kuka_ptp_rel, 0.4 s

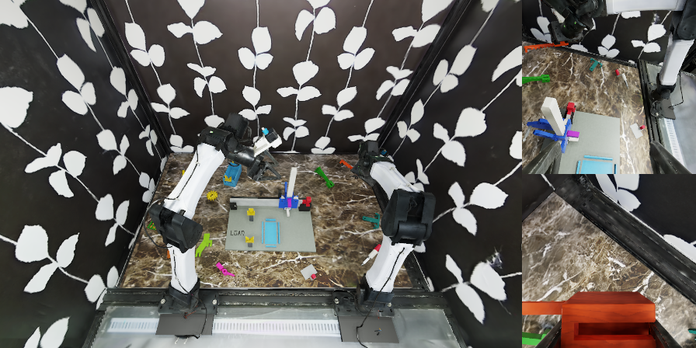R joints -5 114 92 -38 21 37, 484 -415 141, 44 -40 -80, -75 -66 -8, 60. L joints -24 111 127 -78 57 37, 320 12 362, -9 -88 -46, -96 -5 29, 73. Camera -124 59 883, 63 0 -77, 1 -100 1

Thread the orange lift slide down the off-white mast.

R: PTP_REL {A1 -0.28, A2 0.04, A3 -0.03, A4 -0.11, A5 -0.24, A6 0.17}
R: GRIP(19.0)
L: GRIP(74.2)
